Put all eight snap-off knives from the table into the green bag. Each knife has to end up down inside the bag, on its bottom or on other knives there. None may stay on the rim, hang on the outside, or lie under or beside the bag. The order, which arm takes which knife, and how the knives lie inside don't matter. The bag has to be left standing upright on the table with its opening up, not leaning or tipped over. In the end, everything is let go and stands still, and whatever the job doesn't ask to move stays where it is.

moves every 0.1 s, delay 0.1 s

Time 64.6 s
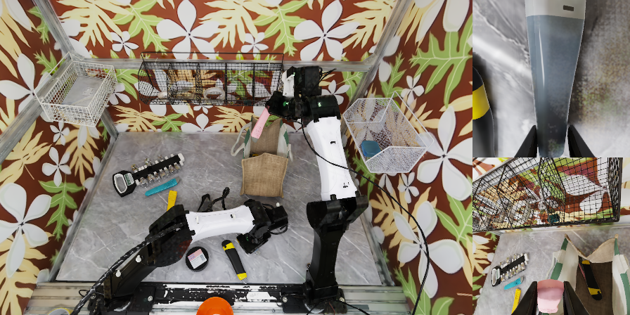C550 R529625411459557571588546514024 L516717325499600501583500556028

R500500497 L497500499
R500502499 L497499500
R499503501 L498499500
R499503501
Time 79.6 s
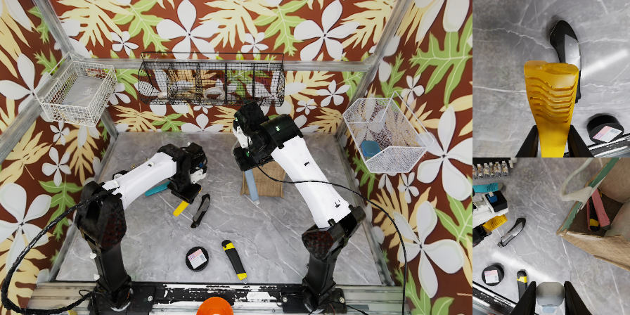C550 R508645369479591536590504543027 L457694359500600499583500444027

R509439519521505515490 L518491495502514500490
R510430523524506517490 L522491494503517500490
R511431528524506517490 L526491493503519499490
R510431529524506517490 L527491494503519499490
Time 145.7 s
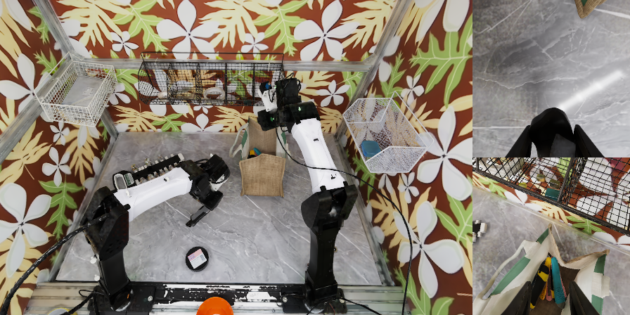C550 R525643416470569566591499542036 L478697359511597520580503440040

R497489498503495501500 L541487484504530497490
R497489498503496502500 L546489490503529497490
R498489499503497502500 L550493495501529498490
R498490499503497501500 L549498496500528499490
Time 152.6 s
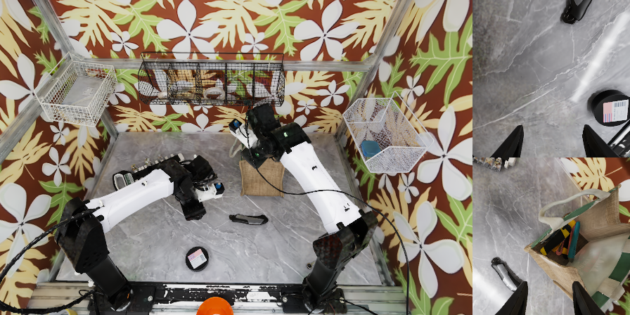C550 R513648377482584551566472570044 L464691348510599508539504408058

R498525462493488483506 L463498507505490499500
R498530466492487483500 L463498506504490499500
R499533472491487484500 L462498506504491499500
R498534476490486485500 L462498506504491499500
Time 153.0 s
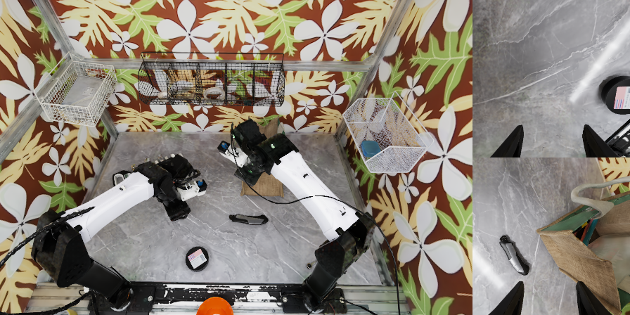C550 R509657366489590542551469580051 L451689348510599512549506413058

R497537480489486486500 L461499505504492500500
R496543482488486487500 L462500504504492500500
R495549484486486486500 L466500504503493500500
R493551485485486487500 L471501504503494500500
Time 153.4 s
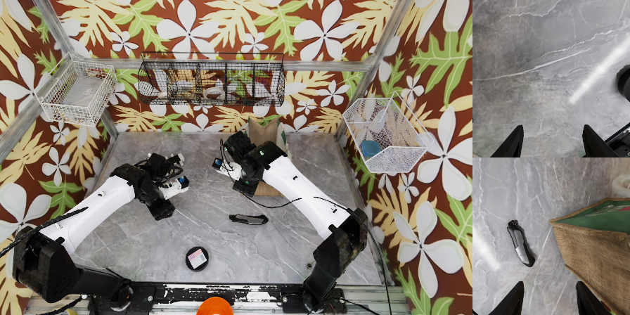C550 R508667361496595532537472589051 L438687348508598517559509420058

R491549487486486488500 L483502504502497500500
R491548487486486489500 L492504503
R491547486485486490500 L498504504
R492545487485487491500 L499504504
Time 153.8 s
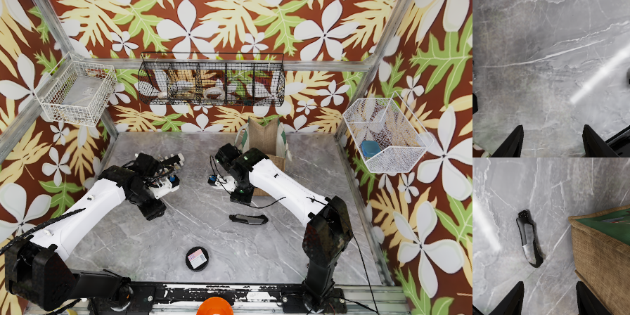C550 R506682358504598519523480595051 L432686349507598519562510422058

R494534488488490493500 L499504504
R496530488489491494500 L499504505
R496526487489491495500 L500503505
R497527487489492495500 L501502505
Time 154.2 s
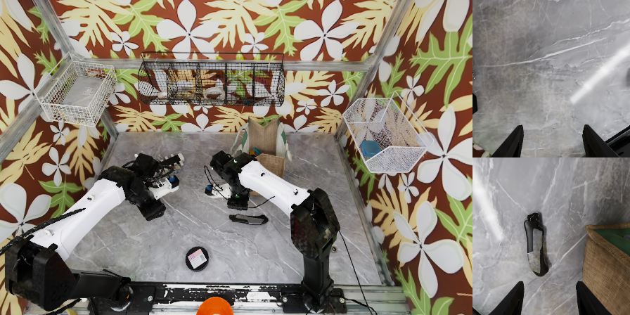C550 R504692357509599511514488598051 L431687349507598519562510422058

R498526487489493494500 L501502504
R499519488491494495500 L501503502
R500516488491495496500 L501503501
R500514488492495496500 L501502500
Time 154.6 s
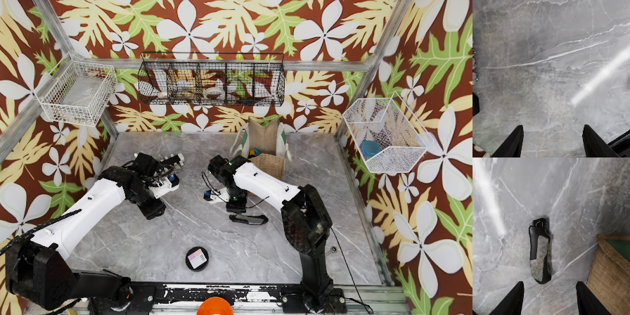C550 R503698356511599506509493599051 L431687350507598520562511422058

R500514489492496496500
R500515489492496496500
R499515489492496496500
R499514488492496496500
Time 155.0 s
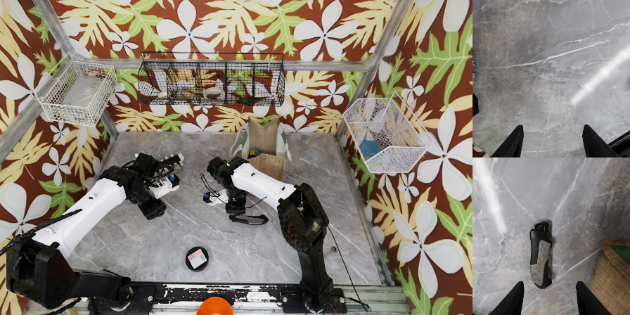C550 R502701356512599504507495600051 L432688350507598519562511422058

R500512489492496496500
R500508489493497497500
R501505491494497498500
R500503491495498498500
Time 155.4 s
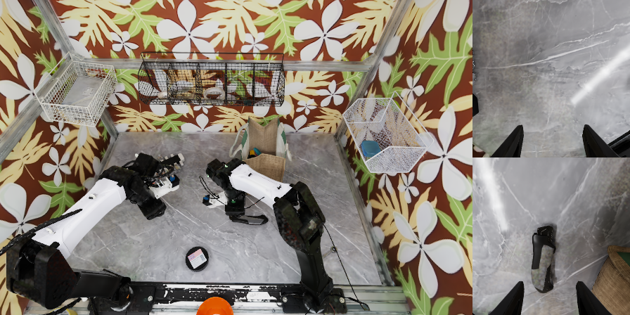C550 R502703355514599502505498600051 L432688350507598519562511422058

R501503491495498498500
R501503491495498498500
R501503492495498498500
R501502493496499498500
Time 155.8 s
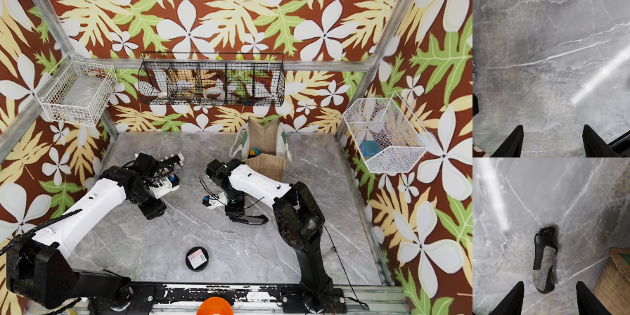C550 R502704354514599500504500600051 L432688350507598519562511422058

R501500496
R500498498
hold
hold
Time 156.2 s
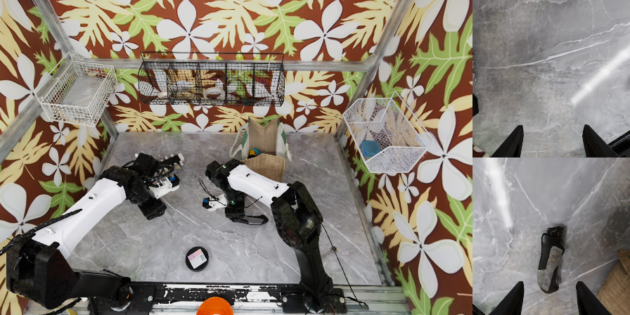C550 R502704353516599497503503600051 L432688350507598519562511422058

hold
hold
R500512502500502492506
R500523503500504484506
R501533503500505481506
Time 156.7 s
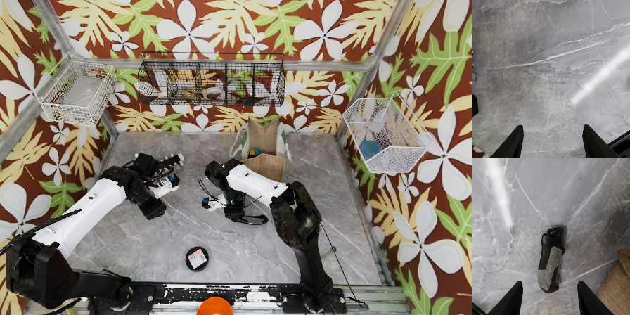C550 R501705353518598496503503600055 L432688350508598519562510422058

R506537502501506480500
R510528501502505486500
R509519504503504492500
R507511504503503496500
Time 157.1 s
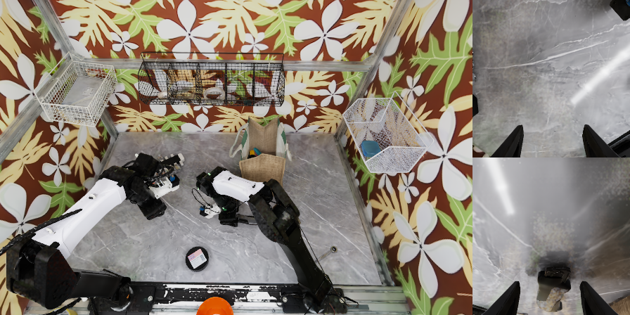C550 R501717352533594493507506600059 L432688350508598519562510422058

R505510504503502498500
R506510502502501498500
R507509501501501497500
R508508500501501497500
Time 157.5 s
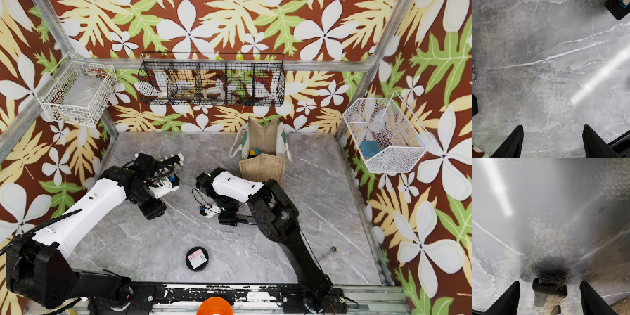C550 R500719353533594494508504600059 L432688350508598519562510422058

R507506501501501497500
R508506501501501497500
R508506501501501497500
R507505500501501497500
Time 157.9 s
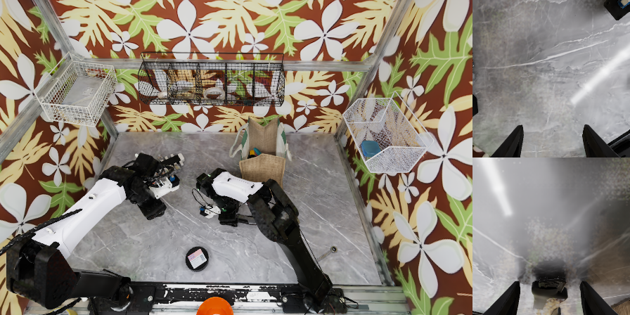C550 R500719353533594495508503600059 L432688350507598519562510422058

R505504500
R504504499499501499460
R504504499499501499460
R501504498499500500460
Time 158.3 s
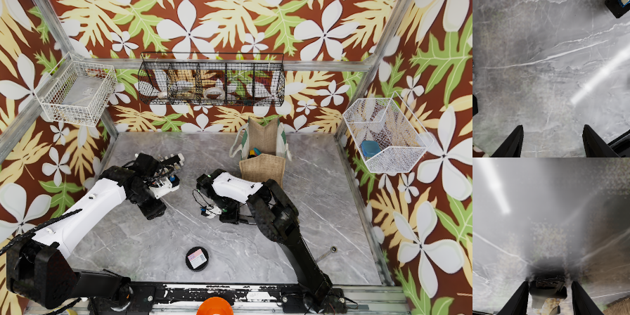C550 R502719353536593496508502600038 L432688350507598519562510422058

R500503499499500500467
R499502498499500500467
R499502498499500500467
R499487498
R499471499
R501448500502500502490
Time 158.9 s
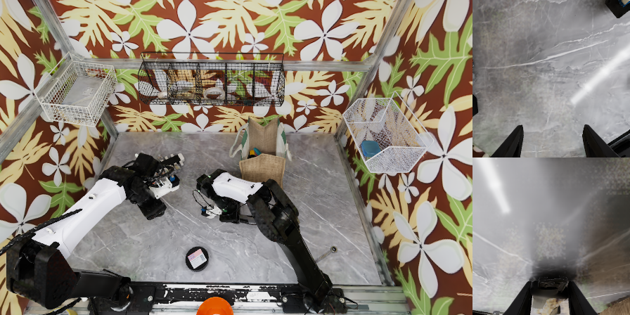C550 R502719353536593495508502600034 L432688350507598519562510422058

R501426502506499504490
R504411505514498507490
R504422505513499506490
R507420508518498507490
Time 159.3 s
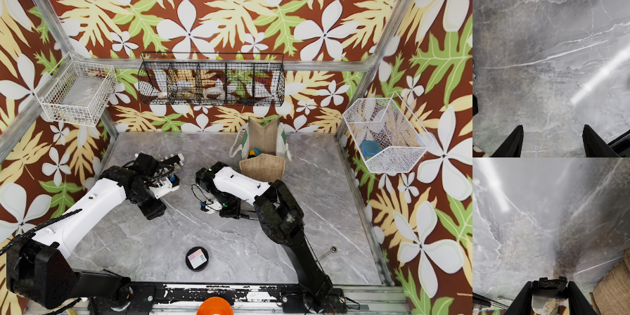C550 R503706354534594500507498600034 L432688350508598519562510422058

R508422511521499507490
R511417513525499507490
R512410516529500509490
R508428513523500508490
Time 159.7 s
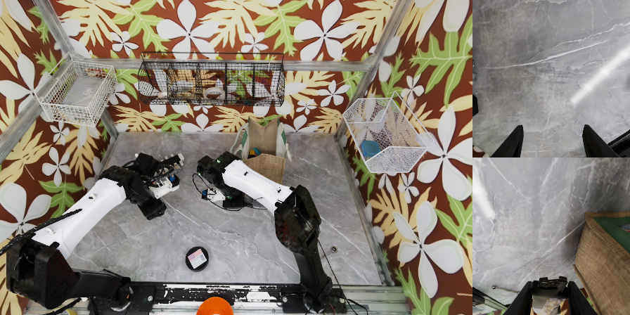C550 R505687357530594516507481598034 L432688350508598519562510422058

R508429515524501508490
R509428518525503507490
R511418522529504508490
R509428517524503508490
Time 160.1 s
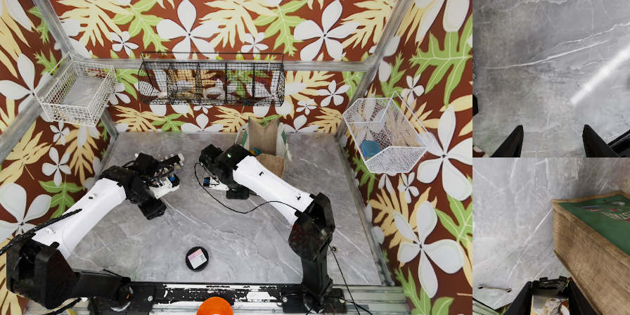C550 R507672362527590534509463592034 L432688350508598519562510422058

R512423519525504509490
R515420523526506510490
R515414534527506512490
R515430527522505510490
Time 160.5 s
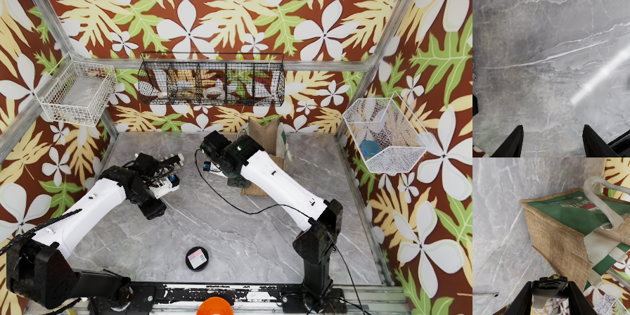C550 R508655368522583550515446583034 L432688350508598519562510422058

R516433532521505510490
R511450534517504509490
R507451541517503513490
R506463532513502510490
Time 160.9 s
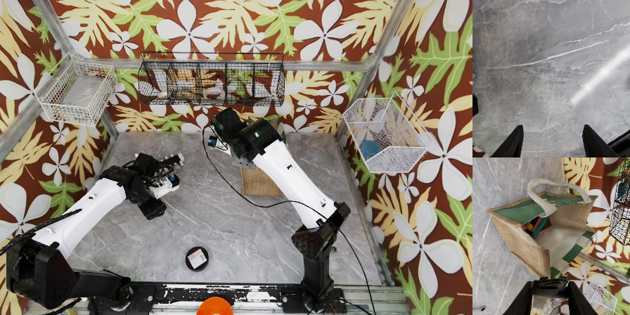C550 R513639378519576562525435572034 L432688350508598519562510422058

R502469533512501513490
R498471533512500515490
R496472529512499515490
R497473530512501517490
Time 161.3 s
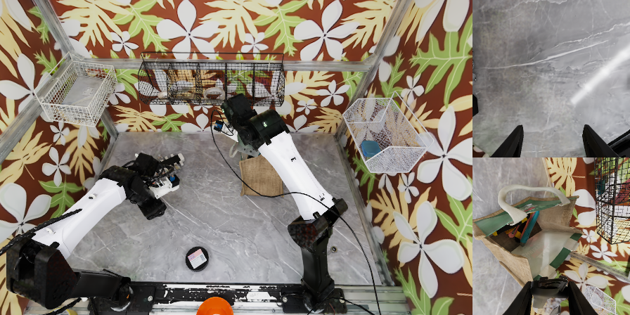C550 R516636387516574566533433567034 L432688350508598519562510422058

R496474527512501518490
R495474528512501518490
R495474526511502518490
R494474519511501514490
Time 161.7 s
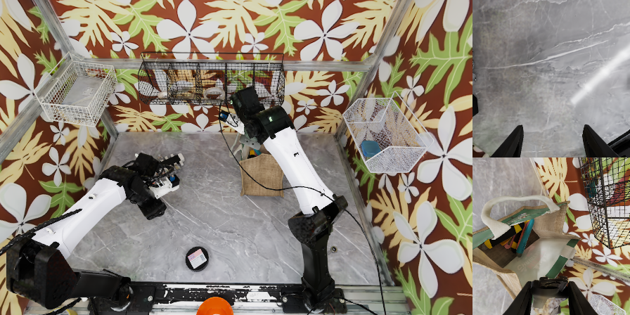C550 R517636394511573567541435564034 L432688350508598519562510422058

R494474516510501514490
R495475513510501514490
R497476514509502515490
R498477515509503514490
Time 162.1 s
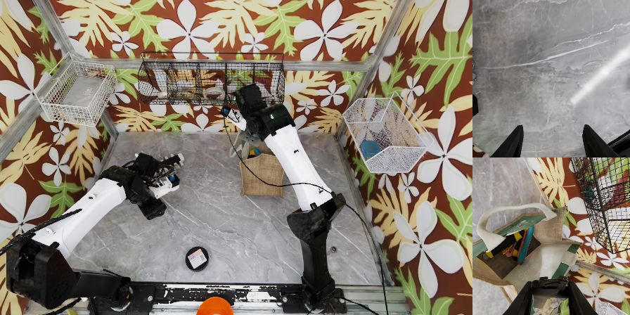C550 R516637398506573568547438563034 L432688350508598519562510422058

R497479515509503514490
R496479515509503514490
R496476513510502512490
R496477510509501510490
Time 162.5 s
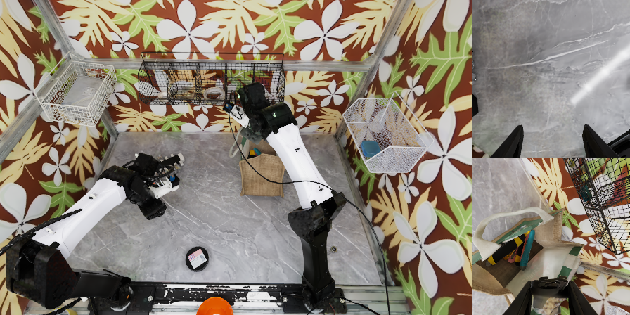C550 R517637400503574568554442561034 L432688350508598519562510422058

R496478509509500508490
R496478507508500507490
R497478507508500506490
R498476507509500506490
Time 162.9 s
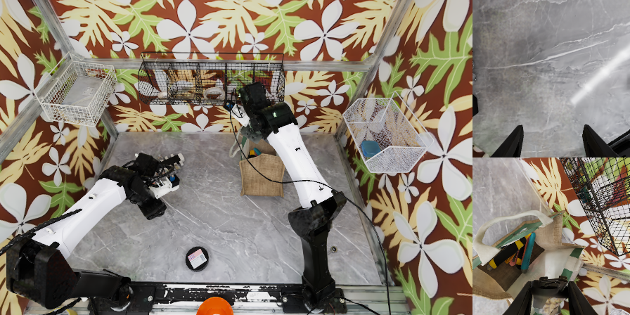C550 R517638401502573568556443560034 L432688350508598519562510422058

R498477506508500506490
R499480504507500505490
R500483501505500503490
R500489499503500501490
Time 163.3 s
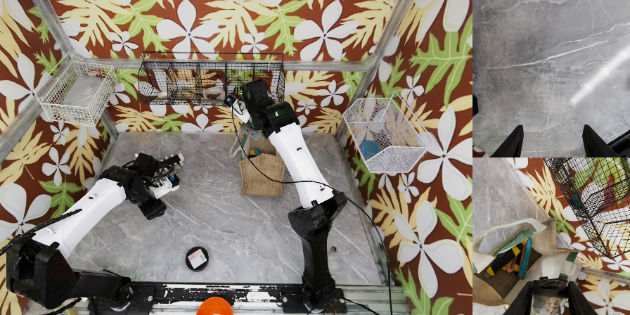C550 R516634403499570572558442557034 L432688350508598519562510422058

R501493498
R501498498
R501501498
R501501498
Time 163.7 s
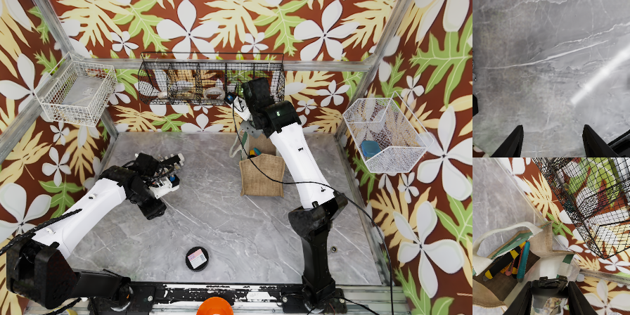C550 R516632403498568573559441556034 L432688350508598519562510422058

R501501498
R501501498
R501501498
R501501498
R501501498
R501501498
R501501498
R501501498
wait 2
R501498499
R501497499
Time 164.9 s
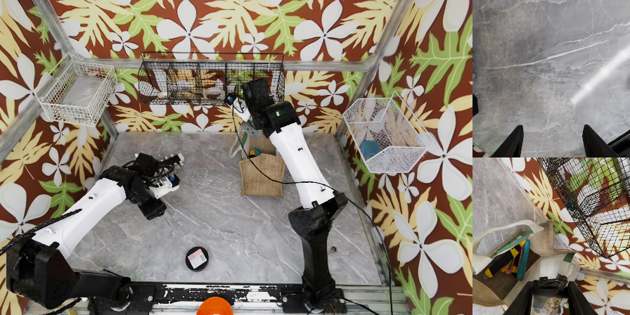C550 R516633403499569573559441556034 L432688350508598519562510422058

R500498500
hold
hold
hold
